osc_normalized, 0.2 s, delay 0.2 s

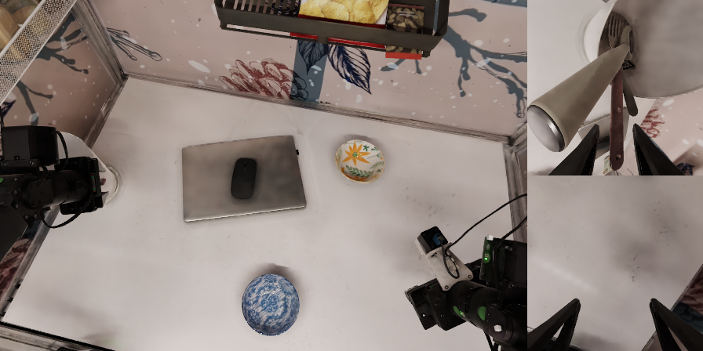R 287 -288 140, 33 8 -94, 56 -82 13, 86. L 353 390 144, 48 2 -88, 84 29 47, 41. Camera 148 0 758, 42 9 -90, 21 -98 0

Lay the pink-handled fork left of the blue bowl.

[0.018, -0.032, 0.004, 0.001, -0.010, 0.001, -1.00, 0.000, 0.000, 0.000, 0.000, 0.000, 0.000, 0.07]
